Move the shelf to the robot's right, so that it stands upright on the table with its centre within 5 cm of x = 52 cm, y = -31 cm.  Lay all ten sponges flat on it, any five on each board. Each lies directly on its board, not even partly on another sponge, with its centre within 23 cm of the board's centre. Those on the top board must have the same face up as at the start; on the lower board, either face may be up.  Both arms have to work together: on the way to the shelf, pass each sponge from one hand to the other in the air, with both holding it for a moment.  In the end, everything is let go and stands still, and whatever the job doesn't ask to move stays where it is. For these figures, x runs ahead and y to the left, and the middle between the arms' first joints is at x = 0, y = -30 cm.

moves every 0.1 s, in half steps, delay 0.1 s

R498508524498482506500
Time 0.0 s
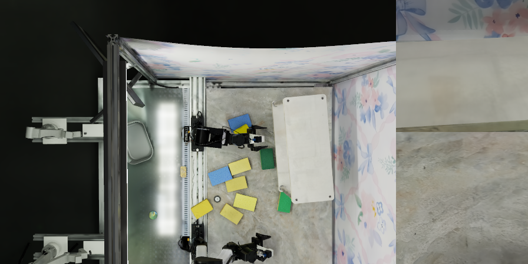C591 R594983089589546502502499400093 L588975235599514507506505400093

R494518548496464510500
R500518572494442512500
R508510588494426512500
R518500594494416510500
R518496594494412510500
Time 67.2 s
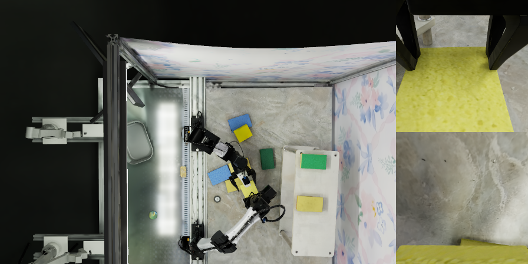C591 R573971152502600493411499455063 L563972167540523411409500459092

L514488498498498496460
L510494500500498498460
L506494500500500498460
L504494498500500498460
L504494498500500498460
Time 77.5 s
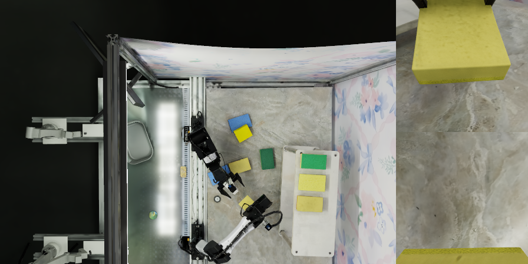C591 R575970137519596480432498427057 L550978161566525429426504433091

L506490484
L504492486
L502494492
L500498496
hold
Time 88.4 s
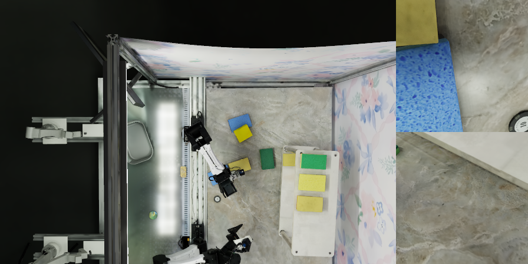C591 R557959114569555547558497418091 L530985176514597478528475407092

L480532536516500506500
L482522534514500504500
L482518532514500504500
L482520532514500506500
L482520534514500506500
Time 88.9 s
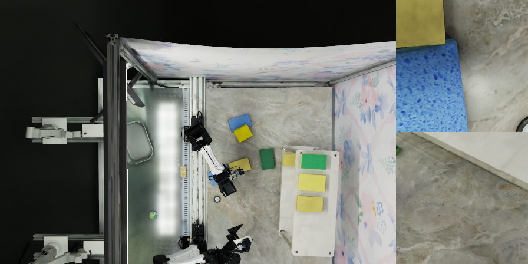C591 R557959114569555547558497418091 L530986177514597479528476407092

L484516530514500504500
L488510522510500502500
L492504516506500502500
L496502510
L500500506
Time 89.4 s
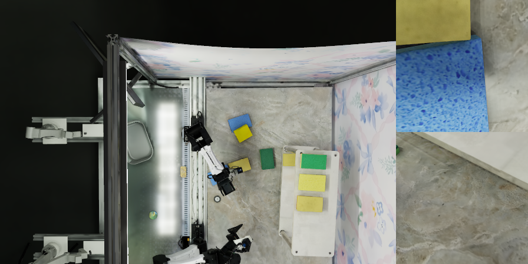C591 R557959114569555547558497418091 L528989180512598484528481406092

hold
hold
hold
R506484516508492488500 L506502502502496500500
R512466532514486476500 L510506504504494502500
R512456560522474460500 L524520512508488506500
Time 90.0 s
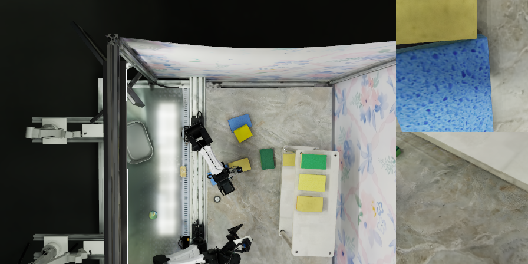C591 R558958115570553548558497419091 L528989180512598485528482406092

R506458582528464450500 L538532518514482508500
R492476600532454444500 L542540518516480510500
R482480610534448438500 L540538510516482510500
R480502598528454450500 L532534500514488510500
R480520584522462464500 L522534496512494510500
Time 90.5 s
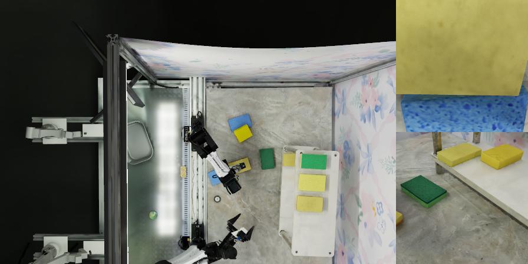C591 R556958131563528572577492436091 L533996185506600496539494408092

R484538550512478484500 L514526494510496508500
R486560526502488502500 L510518494506498504500
R492532508 L510510492
R494514502 L510506494
R492500498 L508504494500498500460
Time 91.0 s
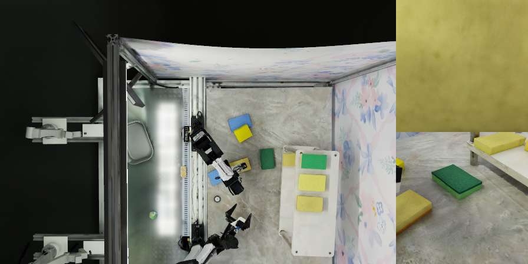C591 R554971140552527581585495447091 L534999185502600502540501408092

R492502496 L508504494502498500460
R490508496 L506502498502498502460
R490510496 L502500502504498504460
R492508496 L496490510508498506460
R496504498 L490480518512498508460
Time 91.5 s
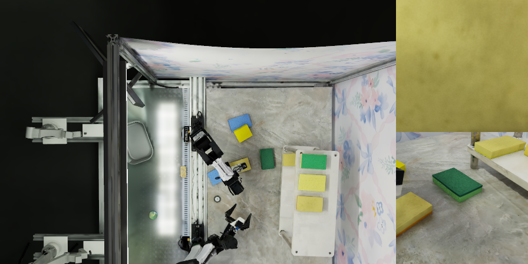C591 R553971140553525581585494447091 L534999185502600503540502409068

L490456520512496510490
L490434520512492508490
L510414506508478504490
L528404496504466502490
L560412482504446502490
